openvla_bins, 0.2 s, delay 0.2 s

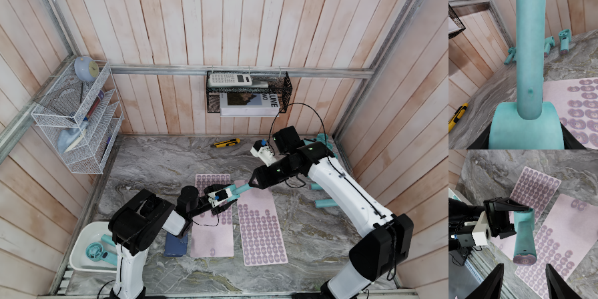R 109 107 786, -55 41 73, 75 -14 65, 52. L 26 166 893, 87 -27 41, 38 90 -22, 52. Camera 896, 3 -64 -76

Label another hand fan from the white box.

132 127 122 130 133 130 154 134 122 126 152 134 144 30
